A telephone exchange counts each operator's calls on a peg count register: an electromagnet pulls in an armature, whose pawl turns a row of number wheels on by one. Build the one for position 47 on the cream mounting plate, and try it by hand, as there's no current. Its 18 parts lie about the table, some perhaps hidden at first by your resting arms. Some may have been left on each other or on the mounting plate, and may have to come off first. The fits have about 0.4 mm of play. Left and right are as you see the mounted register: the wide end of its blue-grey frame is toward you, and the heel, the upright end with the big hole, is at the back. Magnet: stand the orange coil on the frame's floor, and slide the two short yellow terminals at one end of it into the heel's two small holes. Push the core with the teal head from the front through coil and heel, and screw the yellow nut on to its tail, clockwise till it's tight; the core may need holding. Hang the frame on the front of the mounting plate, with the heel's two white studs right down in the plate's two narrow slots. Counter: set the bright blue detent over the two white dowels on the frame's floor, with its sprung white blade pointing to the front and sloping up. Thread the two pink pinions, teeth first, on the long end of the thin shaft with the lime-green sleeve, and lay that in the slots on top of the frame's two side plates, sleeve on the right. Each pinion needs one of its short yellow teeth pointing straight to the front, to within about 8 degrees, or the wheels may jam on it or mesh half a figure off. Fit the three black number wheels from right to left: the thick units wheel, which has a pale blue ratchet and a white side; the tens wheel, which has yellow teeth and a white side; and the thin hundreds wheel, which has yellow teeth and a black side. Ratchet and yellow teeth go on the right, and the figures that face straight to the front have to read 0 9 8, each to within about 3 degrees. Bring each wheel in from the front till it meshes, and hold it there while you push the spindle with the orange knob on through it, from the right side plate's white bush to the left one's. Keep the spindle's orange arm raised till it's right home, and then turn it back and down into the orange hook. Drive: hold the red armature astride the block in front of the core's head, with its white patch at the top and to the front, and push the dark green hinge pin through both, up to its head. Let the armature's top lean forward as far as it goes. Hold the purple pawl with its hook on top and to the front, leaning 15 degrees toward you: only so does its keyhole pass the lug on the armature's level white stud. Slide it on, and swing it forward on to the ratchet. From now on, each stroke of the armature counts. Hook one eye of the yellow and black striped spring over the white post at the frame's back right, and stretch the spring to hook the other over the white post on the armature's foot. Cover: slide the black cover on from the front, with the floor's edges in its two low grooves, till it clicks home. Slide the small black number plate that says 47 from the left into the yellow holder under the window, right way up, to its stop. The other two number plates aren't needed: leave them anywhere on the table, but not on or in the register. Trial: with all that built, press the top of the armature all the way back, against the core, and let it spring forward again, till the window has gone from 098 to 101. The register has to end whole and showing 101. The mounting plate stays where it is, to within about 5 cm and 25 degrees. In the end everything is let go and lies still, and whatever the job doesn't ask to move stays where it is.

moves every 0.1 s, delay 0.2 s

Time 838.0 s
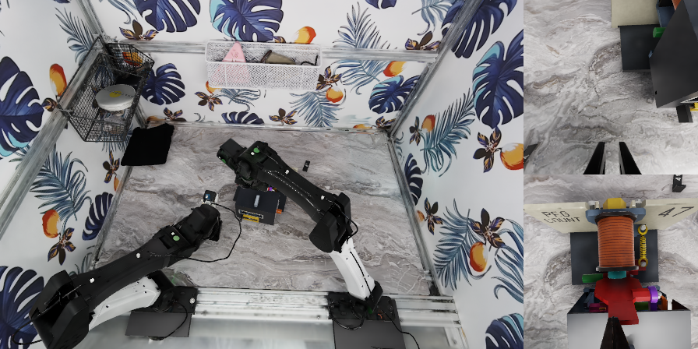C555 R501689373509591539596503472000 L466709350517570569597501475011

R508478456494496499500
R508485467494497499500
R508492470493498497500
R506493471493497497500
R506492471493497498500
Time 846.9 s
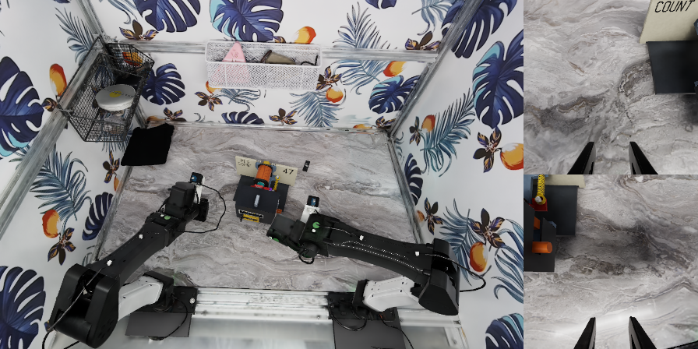C555 R538696332513586549597500475029 L454709366517570569597500476029

hold
hold
hold
hold
hold
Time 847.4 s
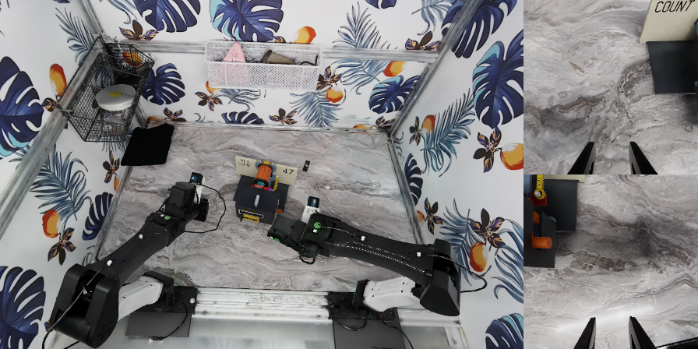C555 R538696331512587548597500476029 L454709366517570569597500476029

hold
hold
hold
hold
hold
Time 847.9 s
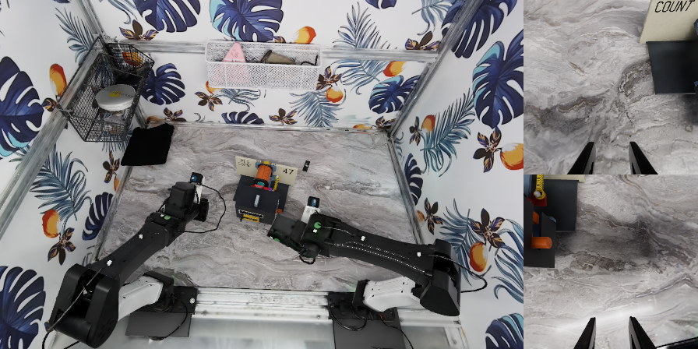C555 R538696331512587548597500475029 L454709366517570569597500476029

hold
hold
hold
hold
hold
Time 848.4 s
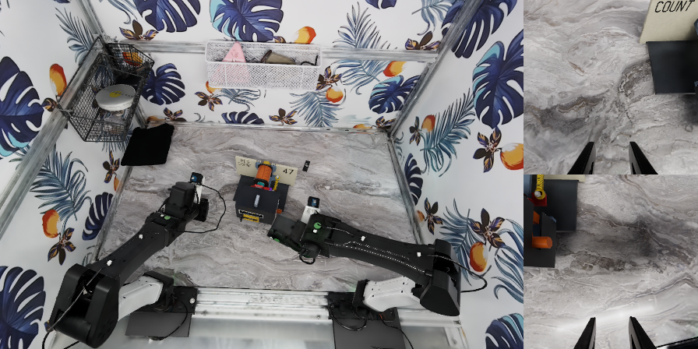C555 R538696331512587548597501475029 L454709366517570569597500476029

done
